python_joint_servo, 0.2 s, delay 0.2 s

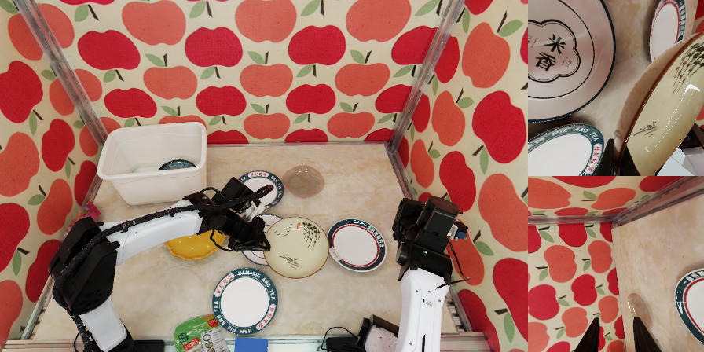R joints -28 48 39 -19 -12 84, 288 -413 220, 86 -22 -46, -45 11 -89, 32. L joints -45 101 74 -34 30 -45, 236 -55 118, -7 -64 -76, -12 -75 65, 6. Camera -140 -54 858, 64 0 -76, -1 -100 -1
right.servo_j([-0.482, 0.835, 0.681, -0.336, -0.211, 1.464])
right.gripper.move(0.032)
left.servo_j([-0.792, 1.764, 1.286, -0.596, 0.527, -0.783])
left.gripper.move(0.006)

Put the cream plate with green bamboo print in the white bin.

right.gripper.move(0.033)
left.servo_j([-0.645, 1.687, 1.292, -0.709, 0.579, -0.708])
left.gripper.move(0.000)
